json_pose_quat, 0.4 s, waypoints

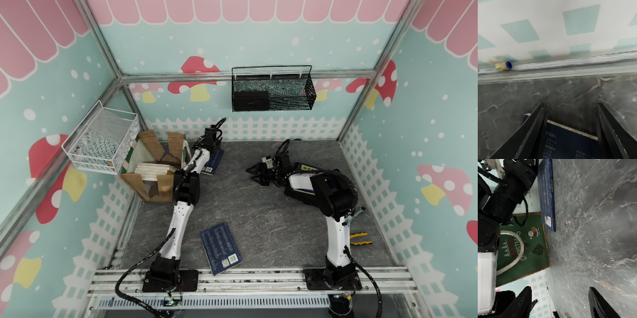R 444 -13 78, 30 86 -41, -15 -38 -91, 55. L 705 199 27, 77 3 -64, -3 -100 -9, 46. Camera -129 47 890, 64 0 -77, -1 -100 0
{"right": {"position": [0.444, -0.013, 0.078], "rotation": [0.538, -0.826, 0.147, -0.085], "gripper": 0.055}, "left": {"position": [0.705, 0.199, 0.027], "rotation": [0.033, -0.904, 0.032, -0.425], "gripper": 0.046}}

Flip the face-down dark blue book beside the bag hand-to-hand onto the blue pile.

{"right": {"rotation": [0.538, -0.826, 0.144, -0.082], "gripper": 0.054}, "left": {"position": [0.701, 0.199, -0.001], "rotation": [0.038, -0.910, 0.021, -0.412]}}
